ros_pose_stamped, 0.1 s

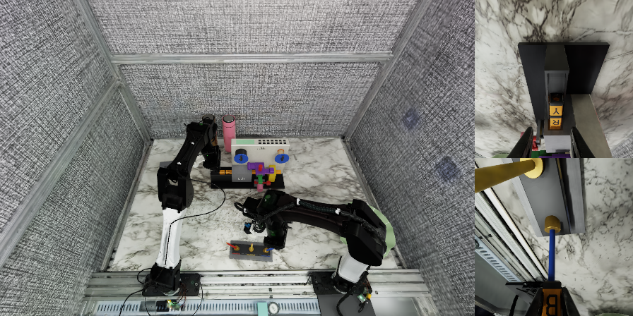R 110 -81 92, -24 -18 -95, 93 -34 -17, 16. L 453 152 119, 1 -26 -96, 100 -1 1, 36. Camera -118 64 887, 63 0 -78, -1 -100 -1
right_pose: {position: {x: 0.1104, y: -0.0813, z: 0.0924}, orientation: {x: 0.804, y: 0.575, z: -0.150, w: 0.002}}
right_gripper: {position: 0.0158}
left_pose: {position: {x: 0.4528, y: 0.1522, z: 0.1190}, orientation: {x: 0.705, y: 0.696, z: -0.091, w: 0.097}}
left_gripper: {position: 0.0361}

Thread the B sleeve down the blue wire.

right_pose: {position: {x: 0.1103, y: -0.0804, z: 0.0905}, orientation: {x: 0.806, y: 0.573, z: -0.150, w: 0.000}}
right_gripper: {position: 0.0000}
left_pose: {position: {x: 0.4528, y: 0.1522, z: 0.1189}, orientation: {x: 0.706, y: 0.695, z: -0.091, w: 0.097}}
left_gripper: {position: 0.0357}
